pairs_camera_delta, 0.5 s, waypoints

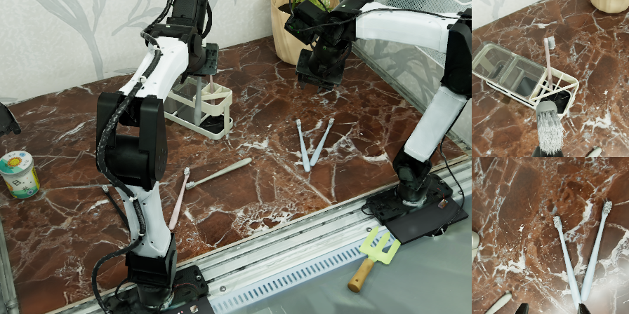R 176 -164 1288, -12 41 91, 96 28 0, 33. L -80 -201 1205, 9 1 100, 99 9 -10, 7. Camera 968, 0 -71 -70

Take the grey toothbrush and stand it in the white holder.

R: position x=+34 y=+13 z=+9 rotation rx=-11.4 ry=+11.6 rz=-0.3 grip=-1 | L: grip=-7
